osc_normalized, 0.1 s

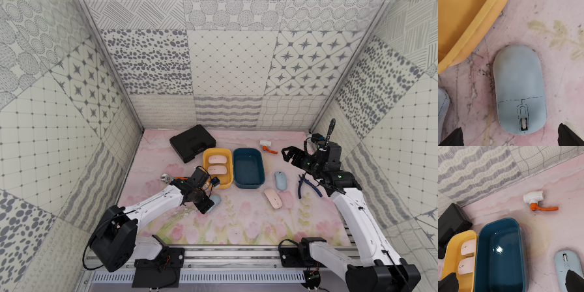R 340 -257 273, 81 22 -55, -8 -88 -47, 93. L 224 123 71, 23 -28 -93, -78 -62 -1, 82. Camera -109 63 883, 63 -1 -78, 0 -100 1

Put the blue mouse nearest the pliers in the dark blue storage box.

[0.000, 0.000, 0.000, 0.000, 0.000, 0.000, -1.00, -0.015, 0.002, -0.010, -0.011, -0.003, 0.020, -0.80]
